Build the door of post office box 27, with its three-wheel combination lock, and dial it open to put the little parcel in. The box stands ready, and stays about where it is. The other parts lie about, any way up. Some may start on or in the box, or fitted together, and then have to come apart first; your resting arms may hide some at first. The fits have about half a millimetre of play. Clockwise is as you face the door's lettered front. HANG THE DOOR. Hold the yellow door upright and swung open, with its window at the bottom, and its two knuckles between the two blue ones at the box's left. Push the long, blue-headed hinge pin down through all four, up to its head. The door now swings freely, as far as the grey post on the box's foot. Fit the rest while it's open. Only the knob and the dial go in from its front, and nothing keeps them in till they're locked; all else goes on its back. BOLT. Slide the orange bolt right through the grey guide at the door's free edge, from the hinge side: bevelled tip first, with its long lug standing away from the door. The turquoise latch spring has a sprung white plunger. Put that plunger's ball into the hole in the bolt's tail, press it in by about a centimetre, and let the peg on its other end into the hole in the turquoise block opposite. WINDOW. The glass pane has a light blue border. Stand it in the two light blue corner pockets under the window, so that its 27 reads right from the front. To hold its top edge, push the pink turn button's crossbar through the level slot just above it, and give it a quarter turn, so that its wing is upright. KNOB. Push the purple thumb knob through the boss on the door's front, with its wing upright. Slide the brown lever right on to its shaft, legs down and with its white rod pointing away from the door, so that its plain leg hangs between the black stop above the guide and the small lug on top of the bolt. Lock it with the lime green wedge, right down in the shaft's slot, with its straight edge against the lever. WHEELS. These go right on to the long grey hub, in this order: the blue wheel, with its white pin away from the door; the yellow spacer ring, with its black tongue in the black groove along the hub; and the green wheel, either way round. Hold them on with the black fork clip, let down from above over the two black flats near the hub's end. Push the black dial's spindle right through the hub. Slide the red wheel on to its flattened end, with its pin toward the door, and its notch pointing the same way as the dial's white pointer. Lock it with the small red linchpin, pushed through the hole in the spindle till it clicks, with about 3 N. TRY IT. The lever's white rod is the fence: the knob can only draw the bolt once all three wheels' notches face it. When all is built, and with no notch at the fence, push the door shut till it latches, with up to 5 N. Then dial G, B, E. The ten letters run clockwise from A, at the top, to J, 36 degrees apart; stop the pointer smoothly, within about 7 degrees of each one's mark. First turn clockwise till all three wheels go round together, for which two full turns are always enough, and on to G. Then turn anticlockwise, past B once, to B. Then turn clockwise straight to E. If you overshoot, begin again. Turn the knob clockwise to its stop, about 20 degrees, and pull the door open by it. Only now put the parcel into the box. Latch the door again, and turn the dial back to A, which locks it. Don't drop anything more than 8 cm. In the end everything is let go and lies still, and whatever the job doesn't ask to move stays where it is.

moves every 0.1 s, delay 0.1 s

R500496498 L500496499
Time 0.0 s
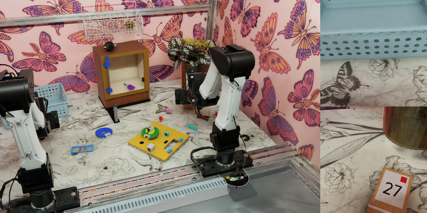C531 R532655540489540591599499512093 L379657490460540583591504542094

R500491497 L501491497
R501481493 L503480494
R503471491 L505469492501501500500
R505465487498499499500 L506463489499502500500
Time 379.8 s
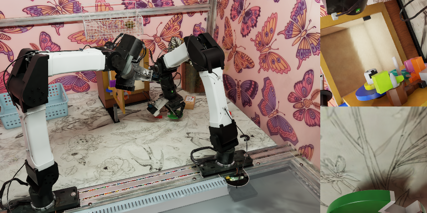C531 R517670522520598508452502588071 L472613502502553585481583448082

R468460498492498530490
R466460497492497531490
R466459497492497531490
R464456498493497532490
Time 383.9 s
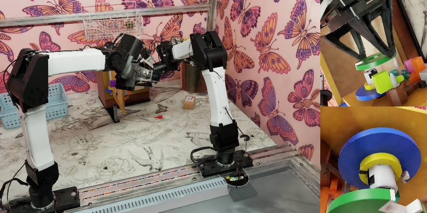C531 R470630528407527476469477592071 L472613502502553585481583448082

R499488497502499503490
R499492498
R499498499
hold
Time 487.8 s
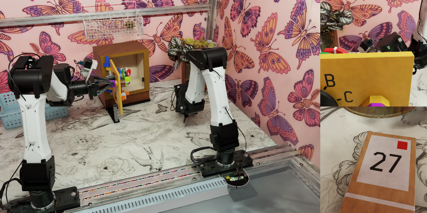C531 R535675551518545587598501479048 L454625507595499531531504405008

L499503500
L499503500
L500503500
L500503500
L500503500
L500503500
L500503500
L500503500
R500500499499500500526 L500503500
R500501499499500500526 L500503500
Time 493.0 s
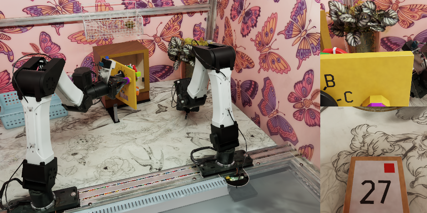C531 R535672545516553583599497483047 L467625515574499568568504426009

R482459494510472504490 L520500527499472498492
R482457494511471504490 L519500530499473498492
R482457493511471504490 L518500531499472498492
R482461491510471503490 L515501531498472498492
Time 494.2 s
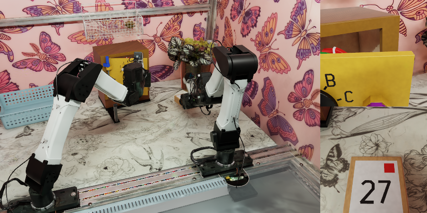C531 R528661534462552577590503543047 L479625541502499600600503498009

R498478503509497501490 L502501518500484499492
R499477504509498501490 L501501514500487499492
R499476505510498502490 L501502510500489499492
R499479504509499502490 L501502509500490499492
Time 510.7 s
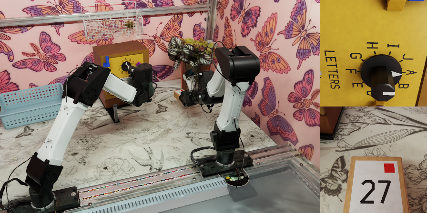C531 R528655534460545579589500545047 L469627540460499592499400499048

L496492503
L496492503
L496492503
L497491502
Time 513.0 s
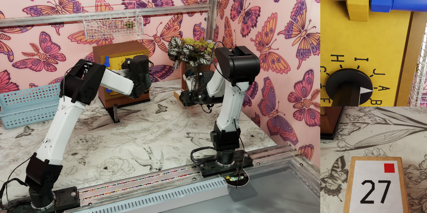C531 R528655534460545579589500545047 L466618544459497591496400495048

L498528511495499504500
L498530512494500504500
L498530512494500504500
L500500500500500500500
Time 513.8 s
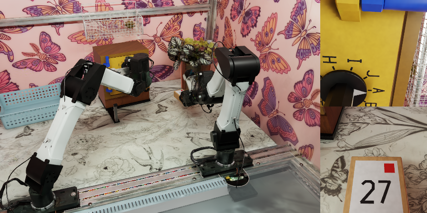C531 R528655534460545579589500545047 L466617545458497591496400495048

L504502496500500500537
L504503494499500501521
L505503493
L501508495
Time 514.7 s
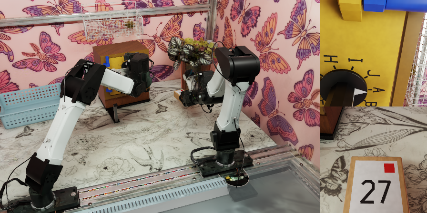C531 R528655534460545579589500545047 L466617545458497591495400494085

L500530508494499504500
L500530508494499504500
L498530511494499504500
L498528512495500504500
L498526513495500503500
L499526512495500503500
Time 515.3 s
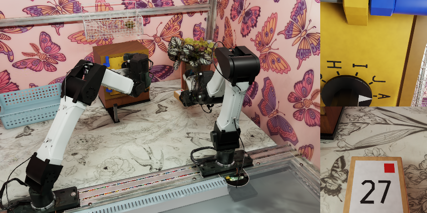C531 R528655534460545579589500545047 L465618547458497590495400494085

L500526512495500503500
L500526512495501504500
L500527511494501504500
L501528509494500504500
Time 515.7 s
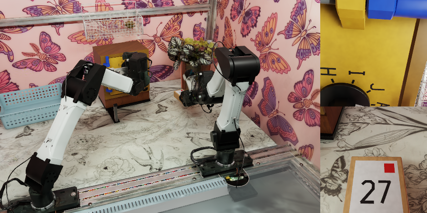C531 R528655534460545579589500545047 L463618549458497591495400494085

L502527507494500504500
L503527506495500503500
L503528505495500504500
L503527505495500503500
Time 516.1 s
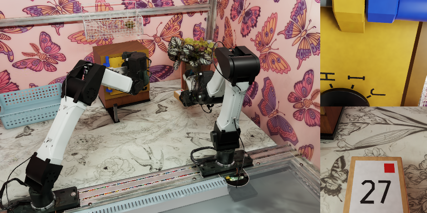C531 R528655534460545579589500545047 L463618550458497591495400494085

L502524504495500503500
L501514502497500502500
L500502500
L500497500
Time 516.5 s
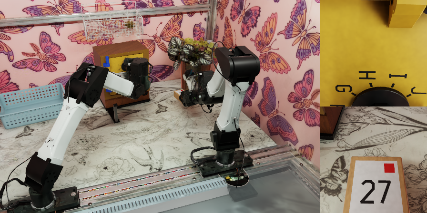C531 R528655534460545579589500545047 L464626551458500591498400499085

L500497500
L500497500
L500497500
L499498499
L499498499
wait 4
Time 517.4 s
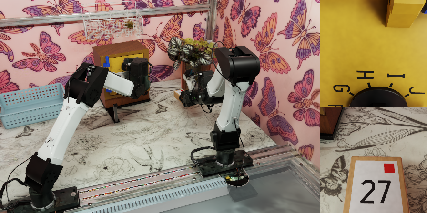C531 R528655534460545579589500545047 L464625551458500591498400499085

hold
hold
hold
L500500500499500500460
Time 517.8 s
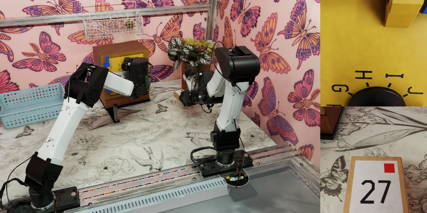C531 R528655534460545579589500545047 L464625551458500591498400498085

L500500500499500500460
L500500500499500500460
L499500500499500500460
L500500500500500500463
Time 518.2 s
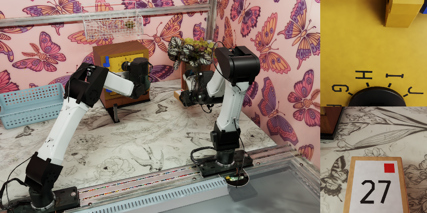C531 R528655534460545579589500545047 L464625551458500591498400499022

L500500500500500500479
L500500500500500500479
L500500500500500500479
L500500500496500508490
L500500500492500516490
L500500500486499530490
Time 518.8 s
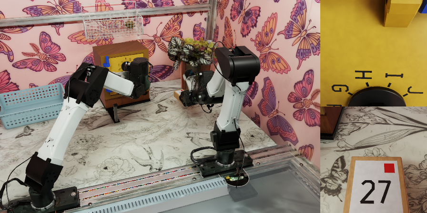C531 R528655534460545579589500545047 L464625551458500591502400500022

L500500499481499542490
L499500500474499555490
L500500500470499564490
L500500500468499569490
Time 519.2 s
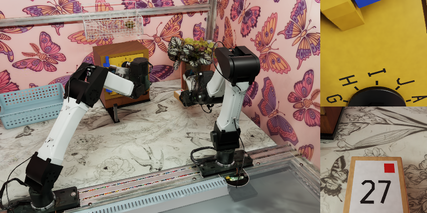C531 R528655534460545579589500545047 L464625551458500591537409517022

L500499500466499573490
L500499500466499574490
L500500500465499575490
L500499500465499575490
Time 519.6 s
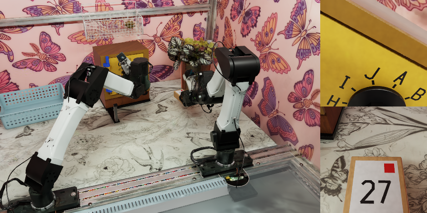C531 R528655534460545579589500545047 L463626551458499591586468539022

L500499500465499575490
L500499500465499575490
L500499500465499576490
L500499500465500576490
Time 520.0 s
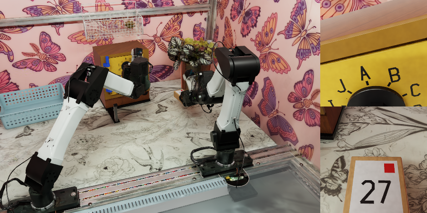C531 R528655534460545579589500545047 L463626551458500591585535539022

L500499500465500575490
L500500500465500575490
L501500500465500575490
L501500500467500569490
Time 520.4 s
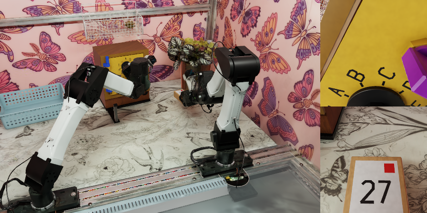C531 R528655534460545579589500545047 L463625551458500591538591517022

L500500500470500563490
L501500500476500551490
L501500500480500541490
L501500500486500529490
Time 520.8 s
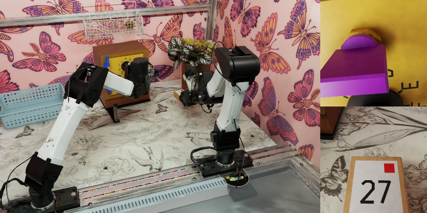C531 R528655534460545579589500545047 L463625550458500591482598492022

L501500500490501520490
L501500500494501513490
L501500500496501507490
L501500500498501504523
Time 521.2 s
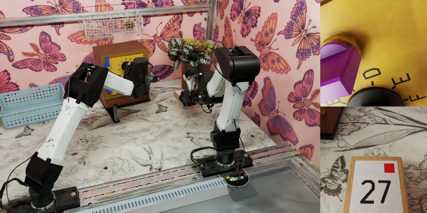C531 R528655534460545579589500545047 L463625551458500591464592483022

L501500500499501502523
L501500500499501502520
hold
L500498500
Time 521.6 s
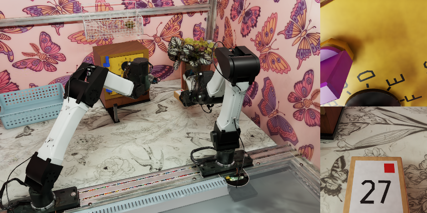C531 R528655534460545579589500545047 L463625551459501591460590481044

L500497500
L499496500505500491500
L499496500509500483500
L499496500515500469500
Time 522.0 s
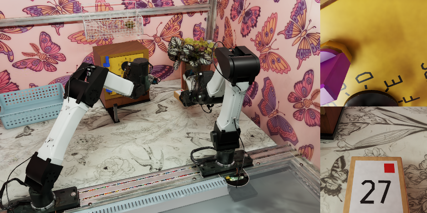C531 R528655534459545579589500545047 L463626551459502591462590481044

L499496499520500458500
L499496499526500445500
L500496499530500436500
L500495500533500430500
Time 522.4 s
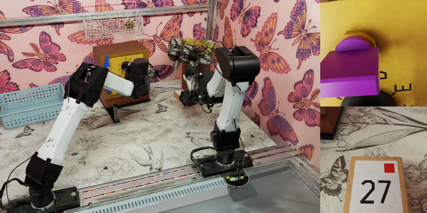C531 R528655534459545579589500545047 L463626551459502591505600501044

L500495500535500427500
L500495500536500426500
L500495500536500425500
L500495500536500425500
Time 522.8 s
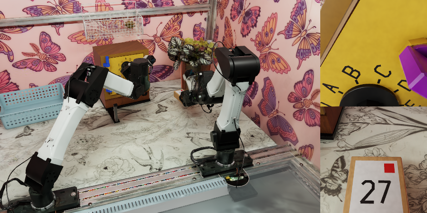C531 R528655534459545579589500545047 L463627551459501591558577525044

L500495500536500424500
L500495500536500424500
L500495500536500424500
L500495500536500425500
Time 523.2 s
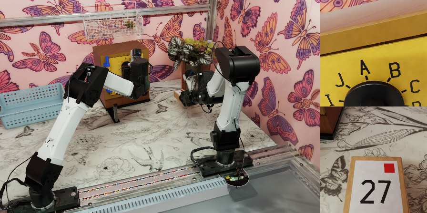C531 R528655534459545579589500545047 L463627551459501591591511541044

L500495500536500425500
L500495500536500425500
L500495500536500425500
L500496500536500425500
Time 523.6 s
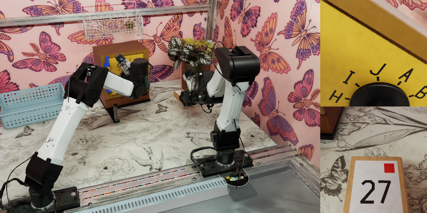C531 R527655534459545579589500545047 L464627551459500591566431530044

L500496500535500426500
L500496500532500432500
L500497500530500437500
L500496500524500449500
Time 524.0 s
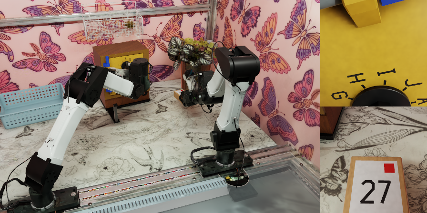C531 R527655534459545579589500545047 L464626551458500591508400504044

L500497500520500459500
L500497500514500472500
L500497500510500480500
L500497500506499488500
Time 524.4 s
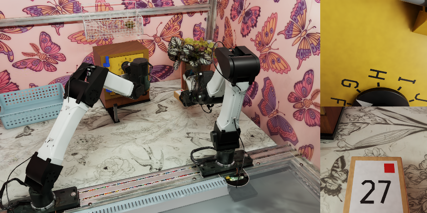C531 R528655534459545579589500545047 L464626551458500591478403490044

L500498500504499492500
L500498500502499496460
L500498500501499497460
L500498500501499499477
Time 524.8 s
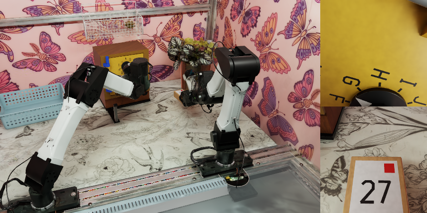C531 R528655534459545579589500545047 L464625551458500591470406486023

L500500500500500499479
L500500500500500500479
L500500500500500500479
hold
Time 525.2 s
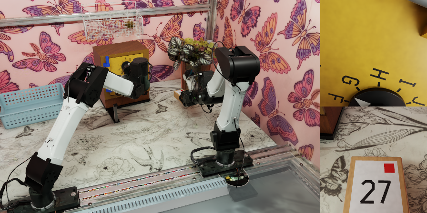C531 R527655534459545579589500545047 L464625551458500591469406486022

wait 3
L500500500496499508490
L500500500493499515490
L500500500486499530490
L501500500481499541490
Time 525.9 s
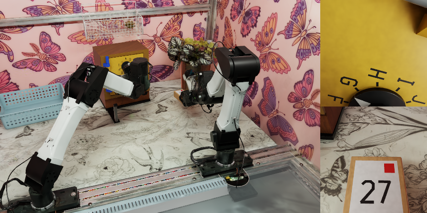C531 R527655534459545579589500545047 L464625551458500591476404489022

L501500500475499553490
L501500500471499562490
L501500500468499568490
L501500500466499572490
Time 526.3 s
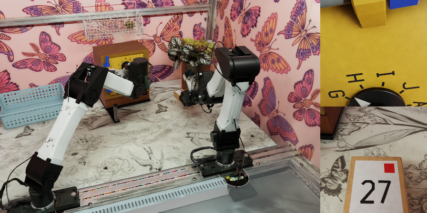C531 R527655534459545579589500545047 L464625551458499591530406513022

L501500500466499573490
L501500500465499574490
L501500500465499575490
L500500500465499575490
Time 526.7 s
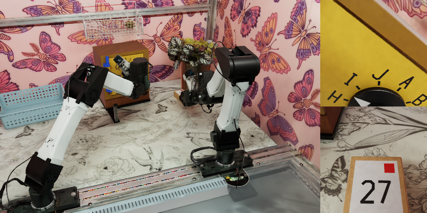C531 R527655534459545579589500545047 L463626551459499591576445534022

L500500500465499575490
L500500500465499575490
L500500500465499575490
L500500500465499575490
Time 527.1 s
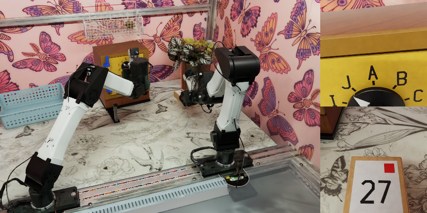C531 R527655534459545579589500545047 L463626551459499591587528540022

L500500500465499574490
L500500500465499574490
L500500501465499574490
L500500500465499574490
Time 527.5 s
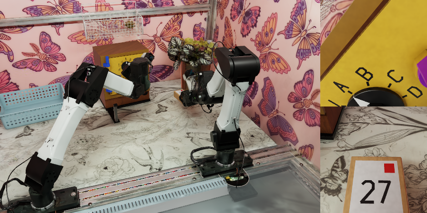C531 R527655534459545579589500545047 L463625550459500591552582524022

L500500500468499568490
L500500501471499563490
L500500501476499550490
L500500501481500540490
